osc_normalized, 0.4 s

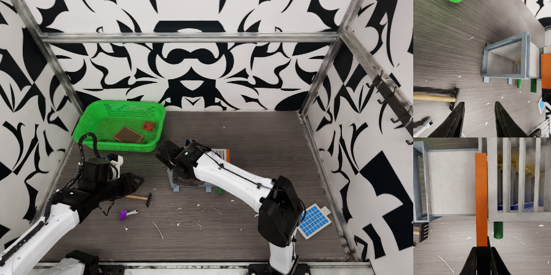R 281 -9 156, 35 1 -94, -3 -100 -2, 13. L 274 176 136, 55 -48 -69, 7 -79 61, 34. Camera -108 -57 884, 62 -1 -79, -1 -100 1

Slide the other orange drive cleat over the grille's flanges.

[0.060, -0.002, 0.003, 0.000, 0.000, 0.000, 0.76, 0.000, 0.000, 0.000, 0.000, 0.000, 0.000, 0.24]
